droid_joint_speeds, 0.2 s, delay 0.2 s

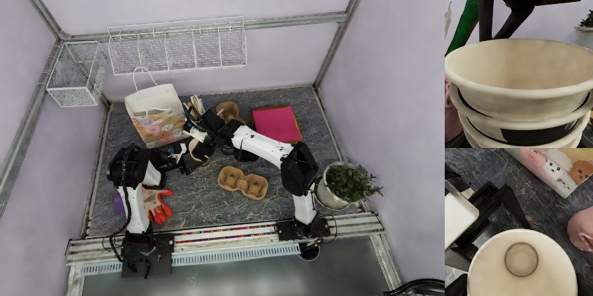R joints 45 112 95 -41 -9 -12, 336 70 155, 27 49 -83, 86 -51 -2, 92. L joints -9 122 33 82 66 7, 335 93 84, 26 -97 -4, -97 -26 1, 77. Camera -145 6 979, 49 -2 -87, -9 -100 -2

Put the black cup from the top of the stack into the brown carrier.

[-0.02, 0.00, 0.01, -0.02, -0.09, -0.02, 0.00, 0.00, 0.00, 0.00, 0.00, 0.00, 0.00, 0.18]
